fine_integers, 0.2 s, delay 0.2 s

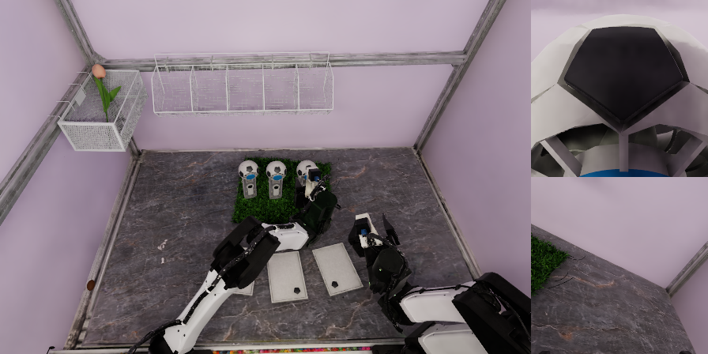R 320 -234 146, 99 -10 -3, -7 -86 50, 73. L 504 -73 109, 99 13 -9, 12 -99 -3, 51. Camera -120 67 878, 64 -1 -77, -2 -100 -1
32040,-23376,14635,19492,4232,18320,7290,50366,-7310,10851,-22408,-1061,-20428,5092

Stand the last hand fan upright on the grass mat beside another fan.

33015,-24346,14566,19566,4469,18096,7370,50377,-7187,10242,-22295,-1302,-20647,900
